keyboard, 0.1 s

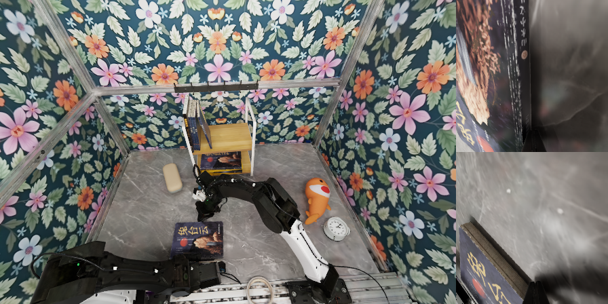R -138 808 379, -51 82 -28, 70 58 43, 0. L -139 808 213, -2 84 54, 1 54 -84, 0. Camera 821, -1 71 70, 100 2 0

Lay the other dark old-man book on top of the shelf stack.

R> w1 L> d1 r1
